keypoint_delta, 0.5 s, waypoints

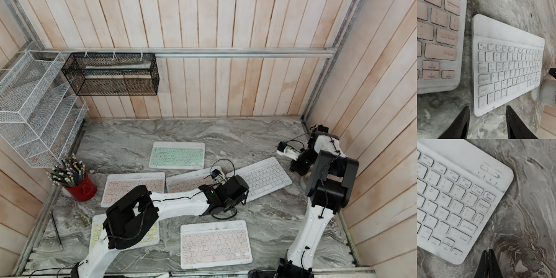R 357 873 545, -23 96 18, 60 0 80, 0. L 113 862 422, 42 75 51, 72 -62 31, 43. Camera 908, 0 78 63, 100 0 0

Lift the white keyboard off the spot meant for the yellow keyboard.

R497513498 L495511500498505497503498500
